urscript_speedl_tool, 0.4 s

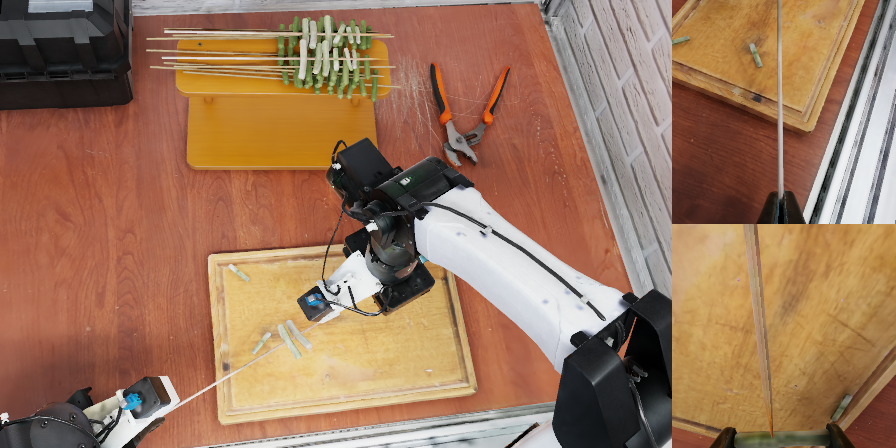R 135 773 259, 3 100 -3, -52 4 85, 46. L -132 767 88, 60 71 38, 53 0 -85, 1. Camera 872, 9 91 40, 99 -10 0

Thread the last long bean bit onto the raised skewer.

speedl(in_tool([-0.001, 0.000, 0.000, 0.00, 0.01, 0.00]), a=5) # right
rq_move(133) # right
speedl(in_tool([0.000, 0.000, 0.000, 0.00, 0.00, 0.00]), a=5) # left
rq_move(255) # left
